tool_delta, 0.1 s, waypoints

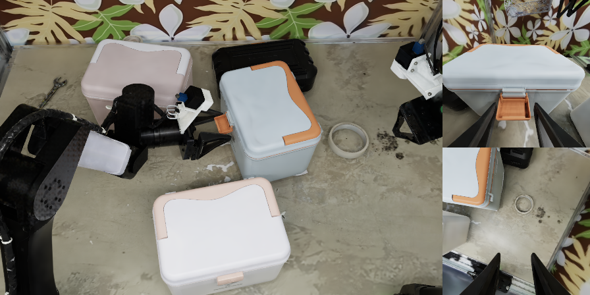R 318 550 394, -16 93 32, 90 1 43, 49. L 2 682 486, 94 22 26, 27 -1 -96, 59. Camera 789, 0 84 54, 100 0 0

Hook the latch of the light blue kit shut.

R500500500499500499499 L500500500500499501501
